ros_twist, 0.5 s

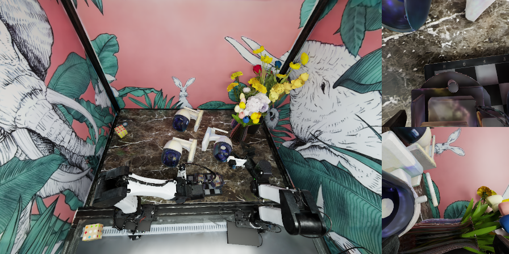R 326 -214 174, 88 47 -5, 17 -23 96, 94. L 136 83 76, 53 4 -85, 4 -100 -2, 85. Camera -130 53 920, 62 0 -79, 6 -100 4

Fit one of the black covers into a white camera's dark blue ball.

right_twist: {linear: {x: 0.000, y: 0.000, z: 0.000}, angular: {x: 0.00, y: 0.00, z: 0.00}}
right_gripper: {position: 0.094}
left_twist: {linear: {x: 0.001, y: -0.004, z: 0.008}, angular: {x: -0.02, y: -0.02, z: 0.01}}
left_gripper: {position: 0.085}
